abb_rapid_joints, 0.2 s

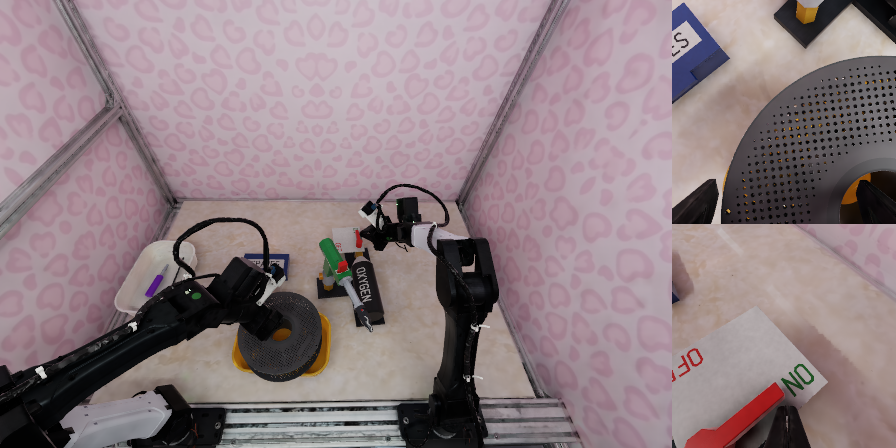R joints 4 122 84 -11 -40 -36, 514 -156 83, 44 68 -58, 83 -55 -2, 2. L joints -40 67 50 -44 0 0, 220 118 139, 36 -31 -88, -65 -76 0, 93. Camera -105 -28 828, 66 -4 -75, -2 -100 3
T_ROB_R: MoveAbsJ [4.1,122.4,84.1,-10.8,-40.4,-36.3], vmax, fine, tool0;
T_ROB_R: g_MoveTo 2.3;
T_ROB_L: MoveAbsJ [-39.9,67.0,50.2,-44.0,0.1,0.0], vmax, fine, tool0;
T_ROB_L: g_MoveTo 93.0;

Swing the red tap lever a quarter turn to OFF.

T_ROB_R: MoveAbsJ [5.9,125.8,90.3,-20.5,-45.4,-44.7], vmax, fine, tool0;
T_ROB_R: g_MoveTo 2.0;
T_ROB_L: MoveAbsJ [-39.8,67.0,48.2,-42.5,-0.5,0.4], vmax, fine, tool0;
